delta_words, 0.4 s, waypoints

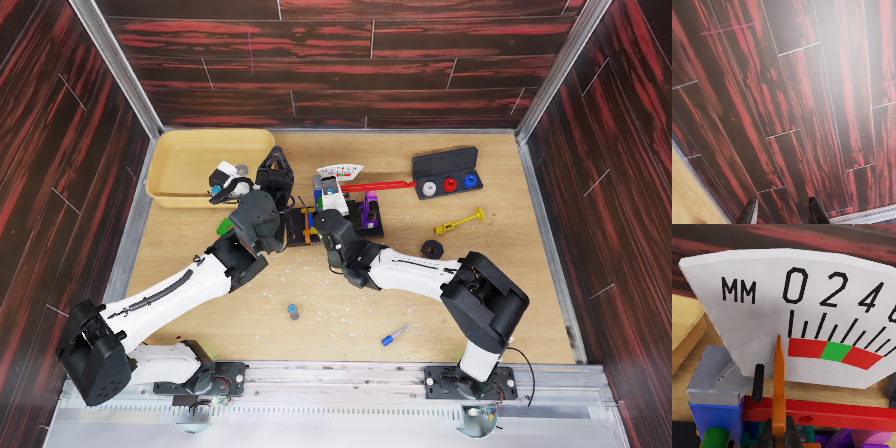R -9 783 517, -7 23 97, 99 -14 10, 6. L -124 625 503, 2 -4 100, 26 -96 -4, 28. Camera 981, -1 87 49, 100 1 0

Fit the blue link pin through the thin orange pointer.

R down 1 tipaway 0 open 14 L right 0 tipaway 0 open 1
